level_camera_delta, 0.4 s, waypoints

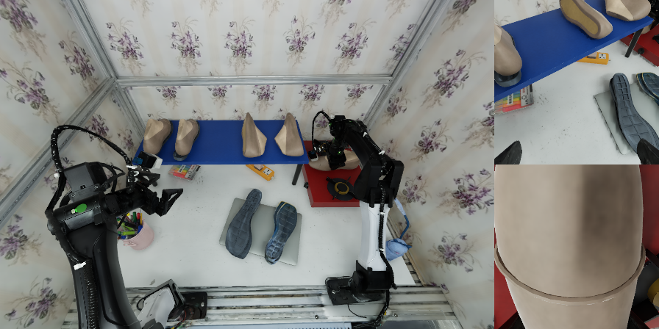R 401 698 611, 14 97 18, -3 -18 98, 75. L -223 468 319, 49 49 72, 83 -2 -55, 94. Camera 789, 1 76 65, 100 -1 0

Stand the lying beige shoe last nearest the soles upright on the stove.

R499502487494501501459 L500500500500500500499
